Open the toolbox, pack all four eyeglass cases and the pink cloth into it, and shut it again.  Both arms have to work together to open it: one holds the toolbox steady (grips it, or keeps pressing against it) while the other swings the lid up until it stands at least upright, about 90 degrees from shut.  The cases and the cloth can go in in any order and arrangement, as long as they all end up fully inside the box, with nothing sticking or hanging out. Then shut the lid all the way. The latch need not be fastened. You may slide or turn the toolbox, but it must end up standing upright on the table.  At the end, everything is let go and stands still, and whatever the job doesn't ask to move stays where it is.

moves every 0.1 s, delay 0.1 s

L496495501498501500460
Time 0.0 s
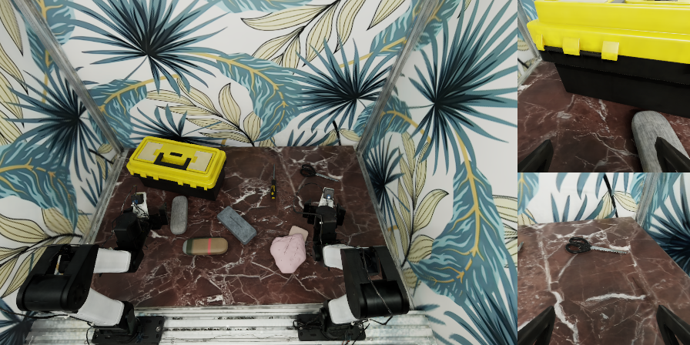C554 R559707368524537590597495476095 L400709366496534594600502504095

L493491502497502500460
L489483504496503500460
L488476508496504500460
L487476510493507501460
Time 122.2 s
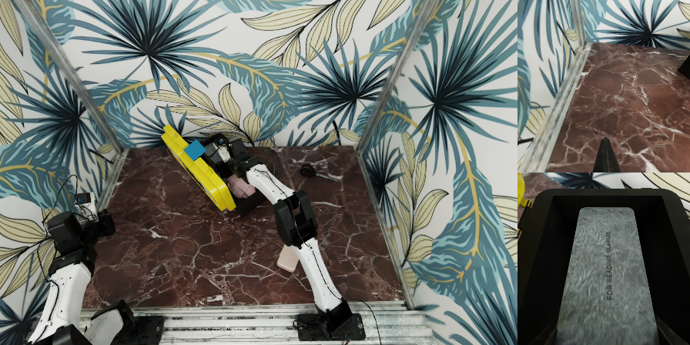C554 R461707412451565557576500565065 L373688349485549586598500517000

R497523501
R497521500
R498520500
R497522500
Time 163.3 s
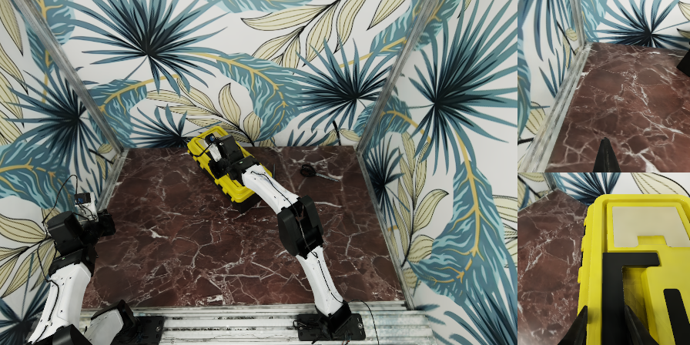C554 R456690401449563559576501565034 L373688349485549586598500517000

R497502498
R497502498
R497502498
R497502498
R497502498
R497502498
R498502498
R498502498
R498502498
R500502500499499500521 L500500500500500500540
R502501501500500500521 L500500500500500500540
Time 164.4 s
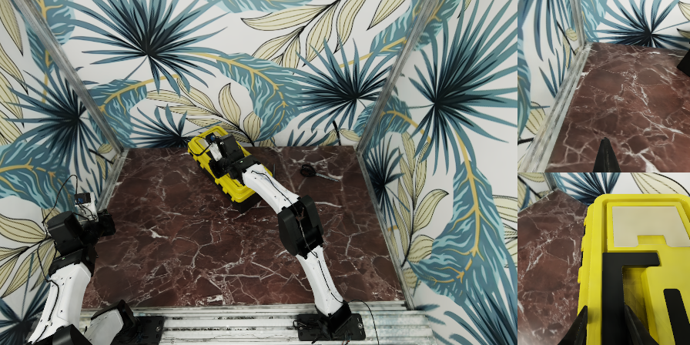C554 R456690400447563557575504566039 L373688349485549586598500517014

R506500505501501499515 L500500500500500500540
R513501511503504496500 L500500500500500500540
R513501511504504495500 L500500500500500500540
R513502511504505494500 L500500500500500500529
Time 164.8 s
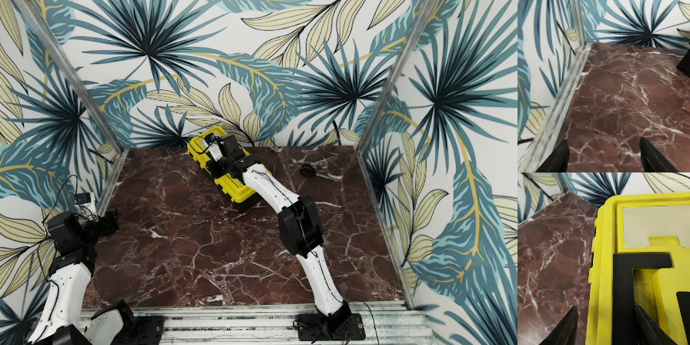C554 R454690399443563553573509568053 L373688349485549586598500517082

R513500511505505494500 L500500500500500500513
R514499511505505494500 L500500500500500500505
R514492510506505495500
R514486510507505496500
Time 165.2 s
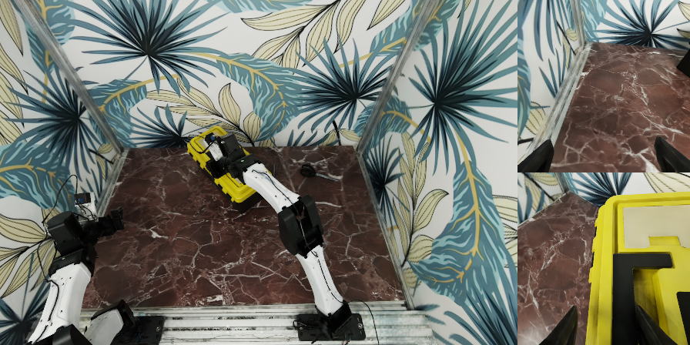C554 R454690399443563553573509568053 L373688349485549586598500517094

R515476509509505497500
R515466508510506497500
R516458507512506498500
R517451506513506499500
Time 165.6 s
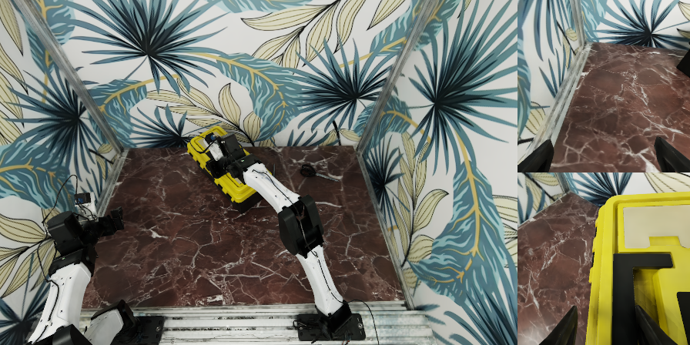C554 R454690399442563552572509568053 L373688349485549586598500517094

R517447506514506500500
R517449506513506499500
R516451506513506499500
R515454505513505499500
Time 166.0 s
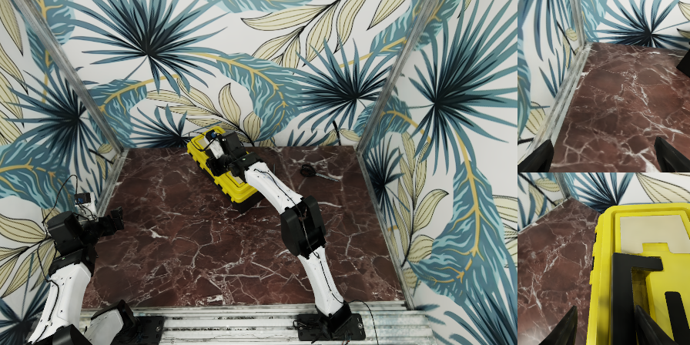C554 R455685399442561554573509568054 L373688349485549586598500517094

R514452505513505500500
R515450505514505500500
R515449505514506500500
R515449506514506500500
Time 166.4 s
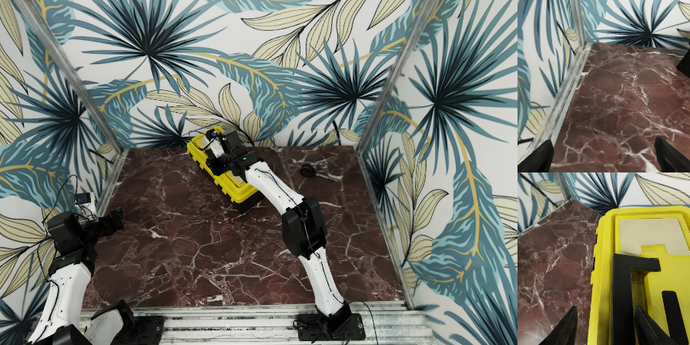C554 R455682398440560554572510569054 L373688349485549586598500517094

R516455507514507499500
R516463509513507498500
R517467510512508497500
R517468511512508497500
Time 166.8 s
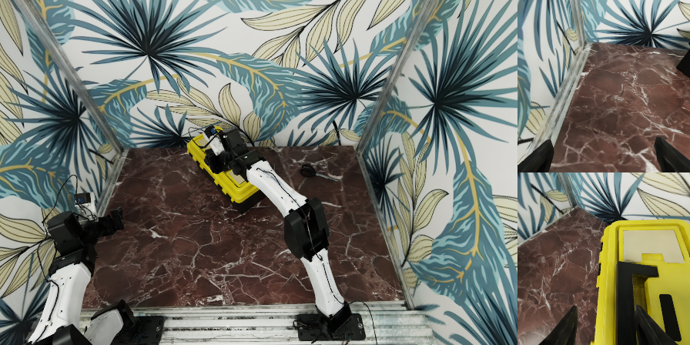C554 R455678397439558554571510570054 L373688349485549586598500517094

R517468511512508497500
R517468511512508497500
R517468511512508497500
R516471511511508497500
R514479511510507497500
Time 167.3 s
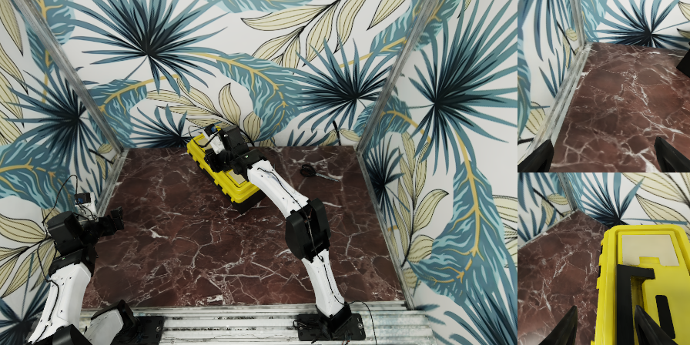C554 R456673397439555557572507569054 L373688349485549586598500517094

R511491510507506497500
R508502509503505497500
R506508506501504497500
R504509504499503498500
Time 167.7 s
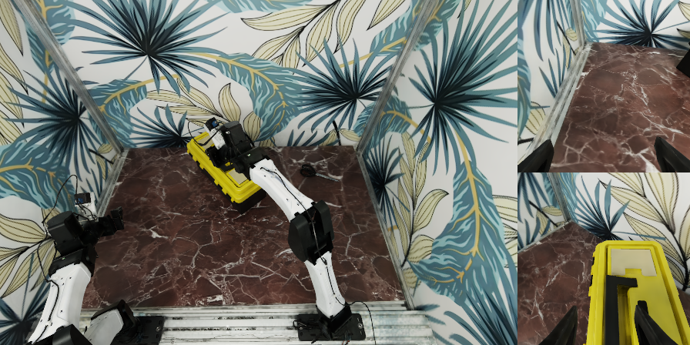C554 R458668399442551564575501567054 L373688349485549586598500517094

R503509502
R501508501
R500508500
R499506500
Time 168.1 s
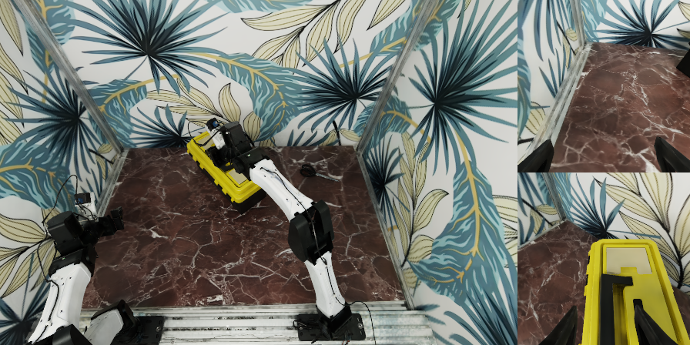C554 R459669400444552564576500565054 L373688349485549586598500517094

R499505500
R499505500
R499505500
R499505500
R499505500
R499505500
R500505500
R500504500
R500504500
R499503500
R499503500
R500503500
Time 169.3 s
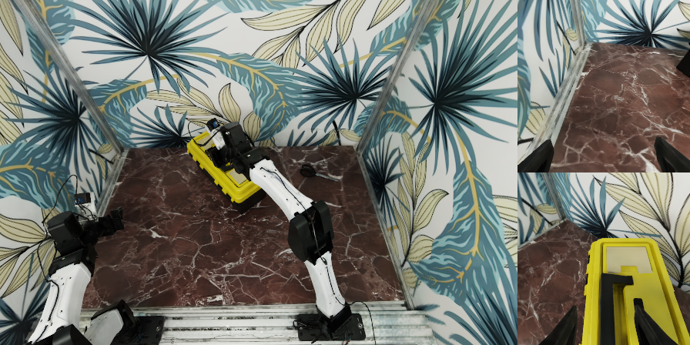C554 R459670400444552564576501565054 L373688349485549586598500517094

hold
hold
hold
R494506498
R487513496
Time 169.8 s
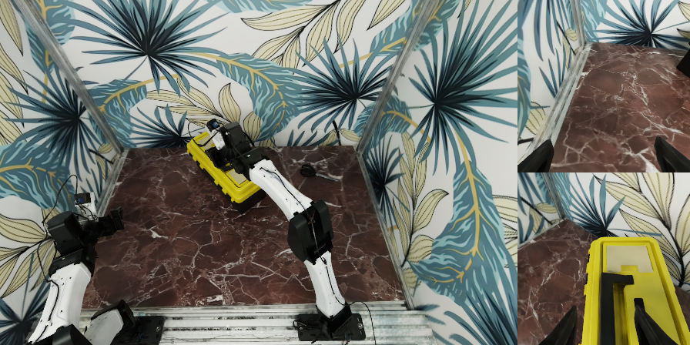C554 R459670400444553564576501565054 L373688349485549586598500517094

R484521494
R480526490
R483525492
R488519496504500501500
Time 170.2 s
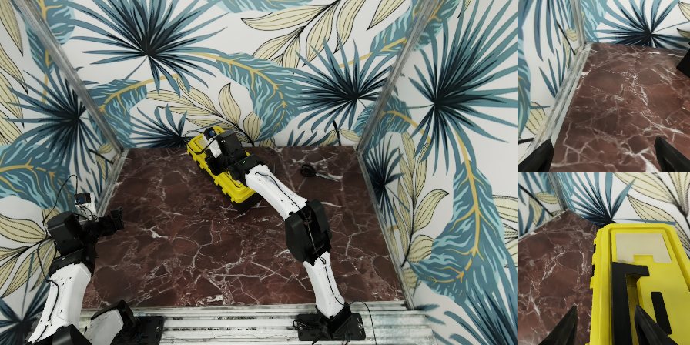C554 R454682395445557561575502566054 L373688349485549586598500517094

R493509502505501503500
R496506504505501503500
R496504504505501503500
R496502504505501502500
